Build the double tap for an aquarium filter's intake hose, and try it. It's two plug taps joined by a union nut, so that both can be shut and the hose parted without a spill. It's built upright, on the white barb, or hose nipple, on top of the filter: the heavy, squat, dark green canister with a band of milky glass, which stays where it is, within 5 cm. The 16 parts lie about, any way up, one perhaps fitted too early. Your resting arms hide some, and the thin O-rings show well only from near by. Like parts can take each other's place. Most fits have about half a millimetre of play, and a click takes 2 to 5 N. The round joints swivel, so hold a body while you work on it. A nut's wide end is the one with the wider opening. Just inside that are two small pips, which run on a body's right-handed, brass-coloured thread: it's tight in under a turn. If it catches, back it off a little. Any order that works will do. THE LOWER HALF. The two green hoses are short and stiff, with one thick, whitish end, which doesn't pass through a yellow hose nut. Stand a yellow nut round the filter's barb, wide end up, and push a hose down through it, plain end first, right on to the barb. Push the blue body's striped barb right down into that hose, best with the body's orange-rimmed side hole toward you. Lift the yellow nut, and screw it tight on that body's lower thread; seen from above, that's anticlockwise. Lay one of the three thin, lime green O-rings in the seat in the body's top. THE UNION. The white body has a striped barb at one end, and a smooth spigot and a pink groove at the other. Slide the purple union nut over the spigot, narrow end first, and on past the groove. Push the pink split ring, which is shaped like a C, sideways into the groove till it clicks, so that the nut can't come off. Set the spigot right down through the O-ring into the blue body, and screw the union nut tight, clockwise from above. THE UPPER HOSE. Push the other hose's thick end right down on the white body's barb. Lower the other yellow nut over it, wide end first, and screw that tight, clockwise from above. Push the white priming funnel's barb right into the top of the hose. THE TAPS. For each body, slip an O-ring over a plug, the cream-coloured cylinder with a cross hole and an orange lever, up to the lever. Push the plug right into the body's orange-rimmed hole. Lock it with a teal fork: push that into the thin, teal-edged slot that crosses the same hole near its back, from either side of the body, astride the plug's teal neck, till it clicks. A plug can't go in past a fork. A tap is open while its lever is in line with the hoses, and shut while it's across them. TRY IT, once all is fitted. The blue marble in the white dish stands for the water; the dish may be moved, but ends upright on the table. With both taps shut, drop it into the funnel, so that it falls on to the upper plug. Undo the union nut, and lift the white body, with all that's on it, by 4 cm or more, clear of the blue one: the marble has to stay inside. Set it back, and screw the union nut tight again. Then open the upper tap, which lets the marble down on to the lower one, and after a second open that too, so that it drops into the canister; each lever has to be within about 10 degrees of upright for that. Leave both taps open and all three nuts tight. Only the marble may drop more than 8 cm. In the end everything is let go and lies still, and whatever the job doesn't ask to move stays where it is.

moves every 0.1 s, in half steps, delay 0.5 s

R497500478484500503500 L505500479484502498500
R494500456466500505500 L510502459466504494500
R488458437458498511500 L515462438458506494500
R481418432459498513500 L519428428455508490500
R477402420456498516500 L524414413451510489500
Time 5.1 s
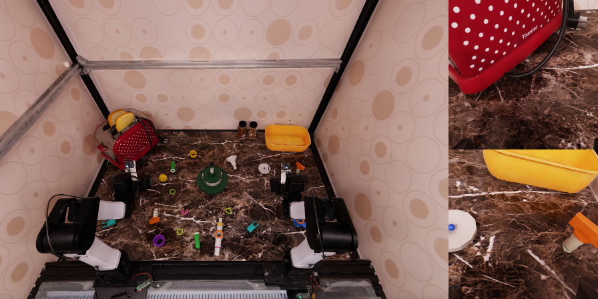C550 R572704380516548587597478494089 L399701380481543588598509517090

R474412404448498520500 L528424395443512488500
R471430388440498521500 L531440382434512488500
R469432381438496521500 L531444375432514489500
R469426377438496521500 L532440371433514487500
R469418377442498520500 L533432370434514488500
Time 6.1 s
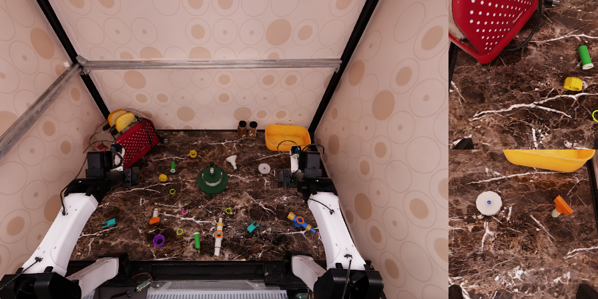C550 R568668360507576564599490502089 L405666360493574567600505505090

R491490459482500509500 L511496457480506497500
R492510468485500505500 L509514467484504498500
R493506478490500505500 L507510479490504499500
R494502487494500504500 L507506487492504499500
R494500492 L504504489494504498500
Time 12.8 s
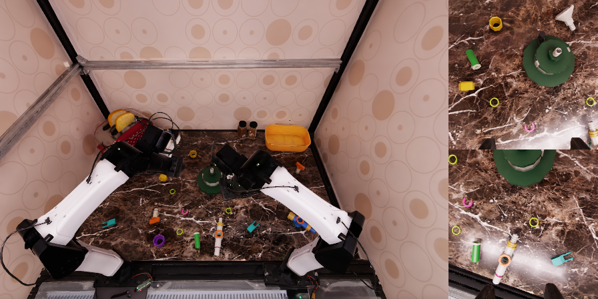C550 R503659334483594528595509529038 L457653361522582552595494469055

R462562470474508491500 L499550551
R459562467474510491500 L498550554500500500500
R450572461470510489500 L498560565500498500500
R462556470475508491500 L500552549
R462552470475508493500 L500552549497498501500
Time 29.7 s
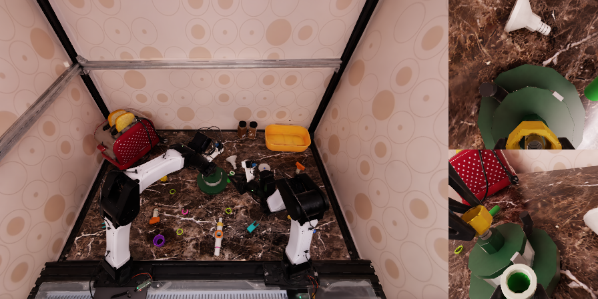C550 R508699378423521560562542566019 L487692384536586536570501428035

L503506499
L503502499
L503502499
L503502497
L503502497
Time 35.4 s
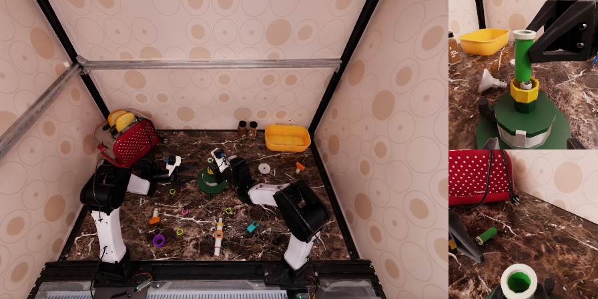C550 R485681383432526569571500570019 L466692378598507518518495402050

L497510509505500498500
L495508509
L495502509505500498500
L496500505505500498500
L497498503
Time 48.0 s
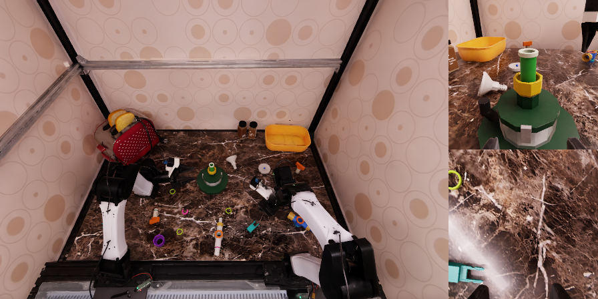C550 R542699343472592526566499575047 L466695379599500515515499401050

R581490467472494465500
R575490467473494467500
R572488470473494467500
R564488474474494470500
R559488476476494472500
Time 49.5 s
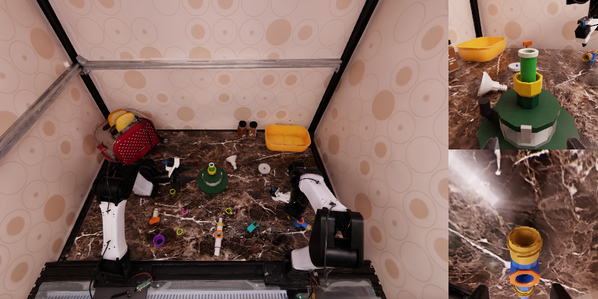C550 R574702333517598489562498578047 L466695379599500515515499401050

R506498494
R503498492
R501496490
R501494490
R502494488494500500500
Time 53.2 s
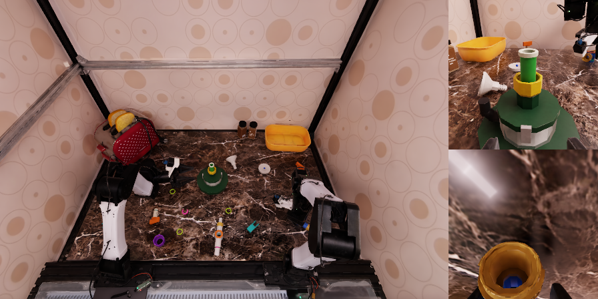C550 R580713331521597485562499578047 L466695379599500515515499401050

hold
hold
hold
hold
R499500497499502502473
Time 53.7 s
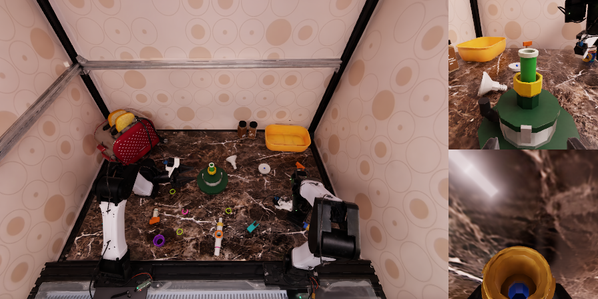C550 R580714329521597484562500578048 L466695379599500515515499401050

R499500497499502502473
R499500497499500502485
R498500499500500500491
R498500499500500500490
R498500499500500500490
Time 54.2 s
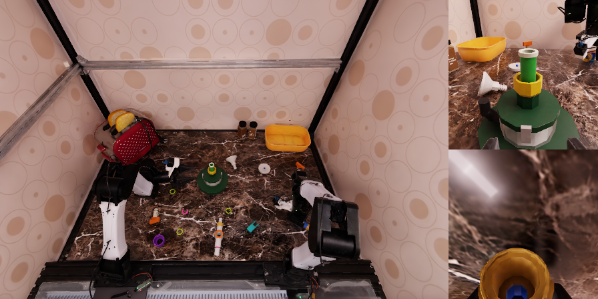C550 R580715330521597484562499578041 L466695379599500515515499401050

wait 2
R497484490496500501490
R496466482491500501490
R485450488495504507490
R475434506505506510490
R458430530517508517490
R440436538522508522490
R430442543525508526490
R424444548526510528490
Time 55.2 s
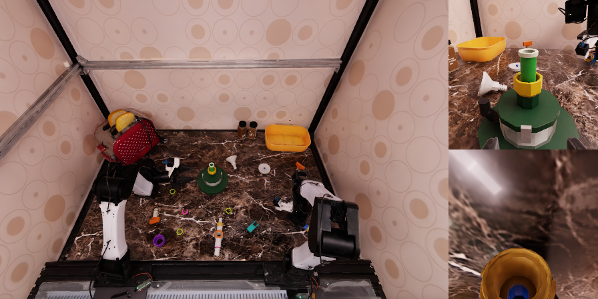C550 R580713327520596479562504578031 L466695379599500515515499401050

R439452542524510523490
R438448544525510526490
R432446544525510526490
R434446545525508526490
R431442552529508527490
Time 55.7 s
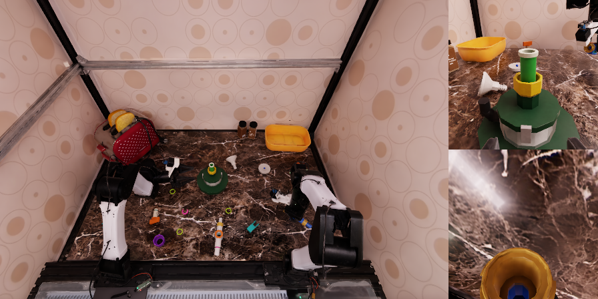C550 R571703333509599490563502577031 L466695379599500515515499401050

R430440556531510528490
R424436565534510529490
R419430569537510532490
R417428573539510533490
R415424574541510533490
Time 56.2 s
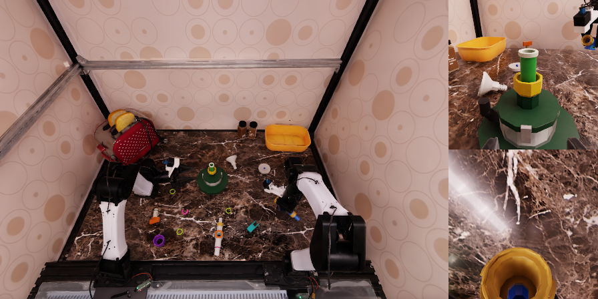C550 R561698339497600499565502576031 L466695379599500515515499401050

R437438560533508526490
R437434560534508529490
R431430563536508530490
R418420571541506533490
R412412577544506537490
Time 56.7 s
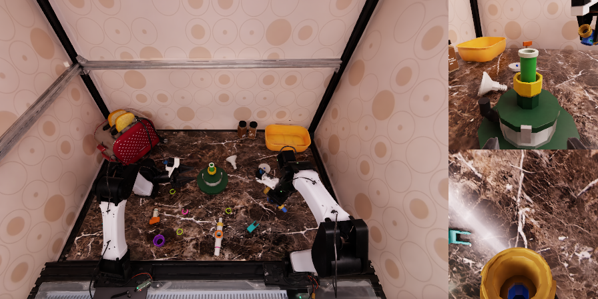C550 R549691346484598512567502574031 L466695379599500515515499401050

R413408580546506539490
R413406578546506539490
R411402579547506540490
R409398578549506541490
R412398577547508540490
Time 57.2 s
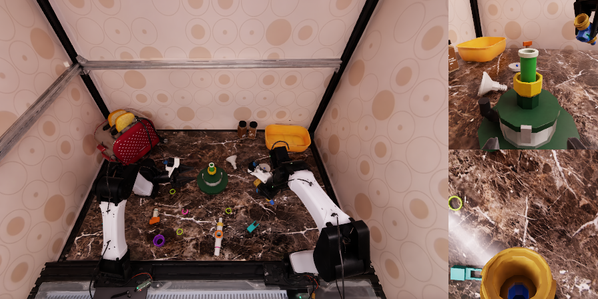C550 R538686353473593525569501572031 L466695379599500515515499401050

R412398575547508542490
R410400575547508542490
R418408571546508539490
R416416570544506539490
R419422569541508540490
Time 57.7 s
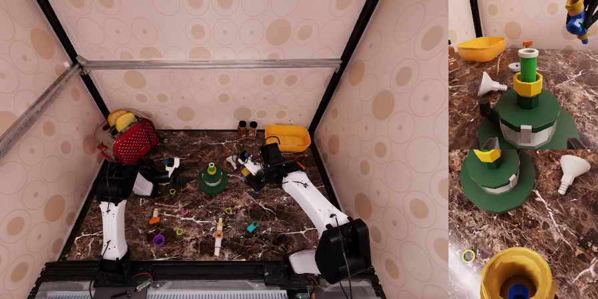C550 R524679362460582541571499571031 L466695379599500515515499401050

R430428560537506534490
R429424558538506537490
R426418559540506537490
R420418559541506540490
R421420557539506539490
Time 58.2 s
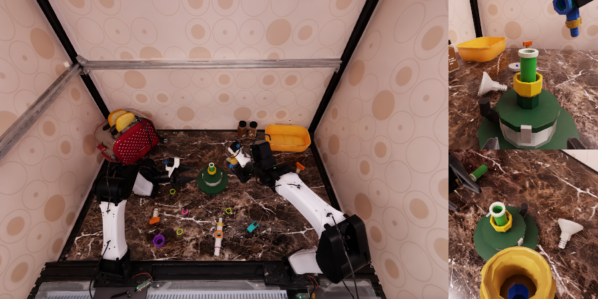C550 R509670371448565555572499569031 L466695379599500515515499401050

R428420553540506537490
R436418550538506537490
R455420537534506531490
R465436528529504527490
R471446522526502524490
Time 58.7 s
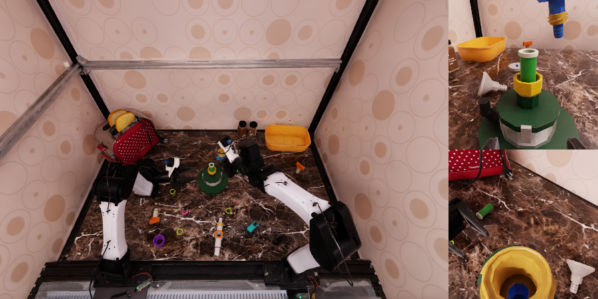C550 R496666378440549563573500568031 L466695379599500515515499401050

R470462519522500521490
R476468515517500517490
R481468512516500516490
R486462510516500516490
R487466508514500515490
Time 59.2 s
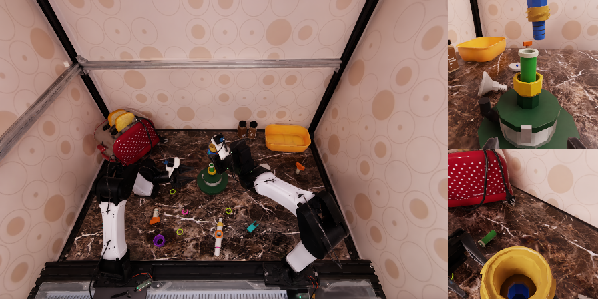C550 R488664383437536568574501568031 L466695379599500515515499401050

R488472509512502513490
R489476507511502512490
R489482507509502510490
R489482507509500510490
R489482507507500509490
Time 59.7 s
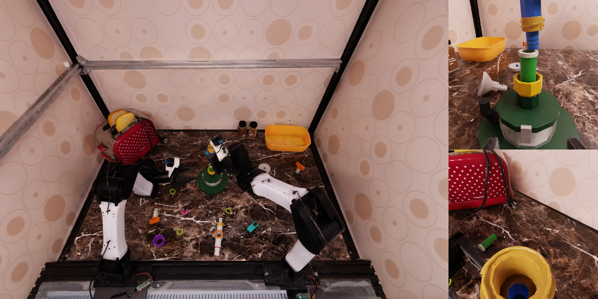C550 R486667384436534569573501568031 L466695379599500515515499401050

R490482505507500509490
R490482505507500509490
R492482506507502509490
R492482506506502508490
R492482504506500508490
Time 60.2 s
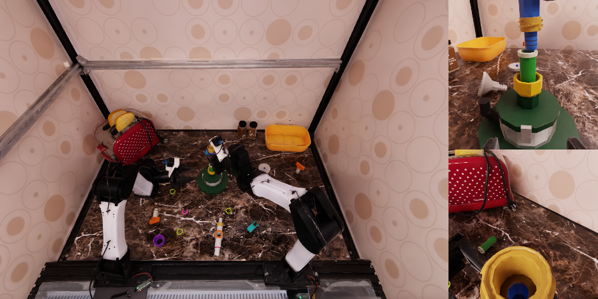C550 R485667385436532570573500568031 L466695379599500515515499401050

R493482502506500506490
R495482502504500506490
R497482503505500504490
R499484504
R499486502
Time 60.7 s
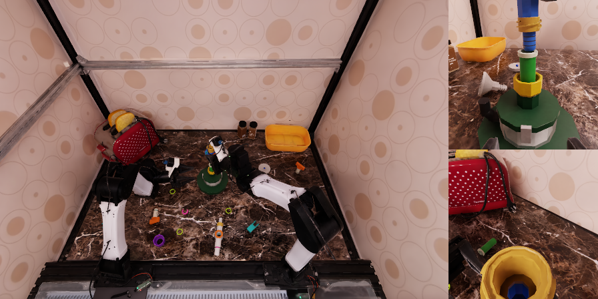C550 R485667385435531570574501568031 L466695379599500515515499401050

R499488502
R499490502
R501492503
R499492502
R499492502
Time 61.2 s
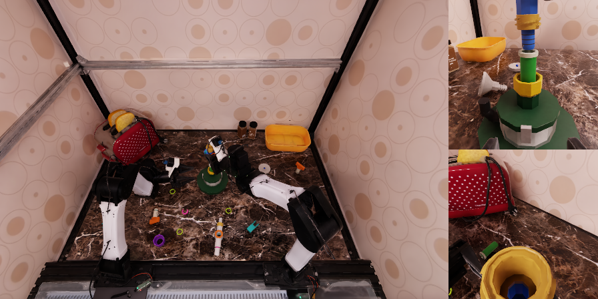C550 R484666385435528570573502568031 L466695379599500515515499401050

R499492502
R499492502
R499492502
R500492500
R500494500
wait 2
L504488506503484499500
L507476509503466497500
L510464501505452498500
L516452497508446496500
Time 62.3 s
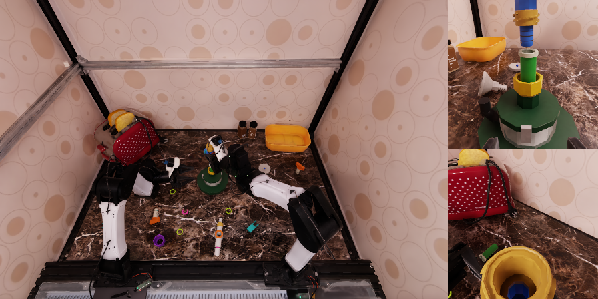C550 R484665385434528570573501568031 L466695379599500515515499401050

L517452493508444496500
L513456494506440496500
L506466494503438497500
L502468494503438497500
L499472496503436499500
L496474494503436499500
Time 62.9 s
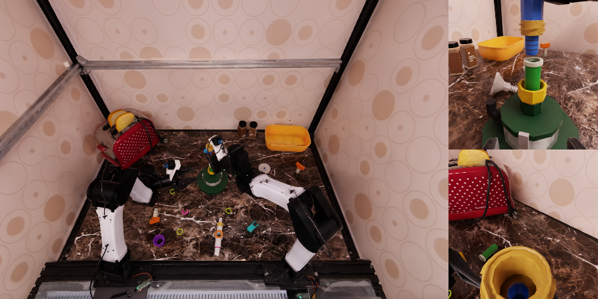C550 R484665385435527570574501568031 L468692377594501535535499406050

L494478492501434498500
L491484490501434498500
L489490488498434499500
L486496487498434499500
L484496484498434499500
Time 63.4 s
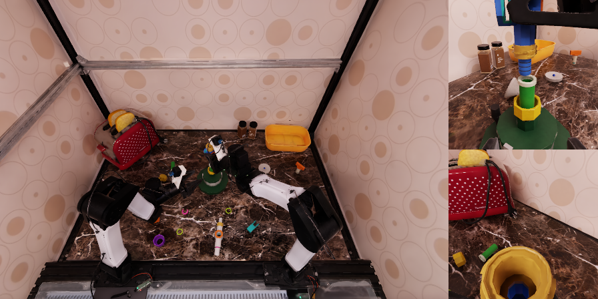C550 R484665385435527570574501568031 L472686370578502562562499422050

L483500481497434501500
L485500478496434501500
L488496479498434499500
L495492483501444496500
L496498488501454498500
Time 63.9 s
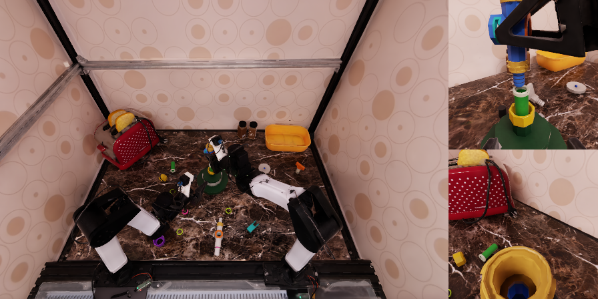C550 R484665385435528570574501568031 L477682364555500583583501445050

L495514490497466501500
L499514491497474503500
L507514492497482503500
L513516492497486503500
L515518493497490503500
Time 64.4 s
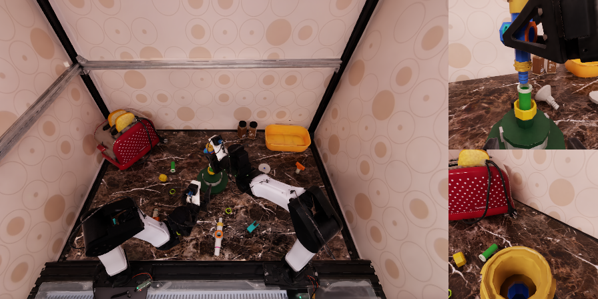C550 R484665385435528570574501568031 L480680357527499596596500473050

L518520491497492503500
L517518493499494504500
L515516495
L510514497
L509512499
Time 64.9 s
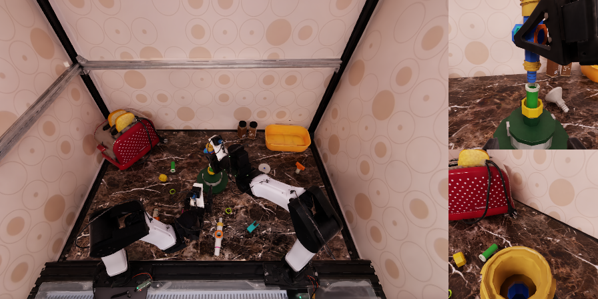C550 R484665385435528570574501568031 L481679354515499599599499485050

L509510499
L511510500
L511510500
L509508499
L504504499
